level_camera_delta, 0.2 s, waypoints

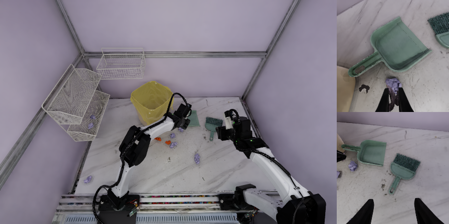R 303 713 459, -13 65 75, 98 0 18, 58. L 98 805 572, 27 79 55, 84 8 -53, 10. Camera 904, 0 78 63, 100 0 0

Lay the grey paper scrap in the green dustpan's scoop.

R501502497499500500501 L530496535504495496495
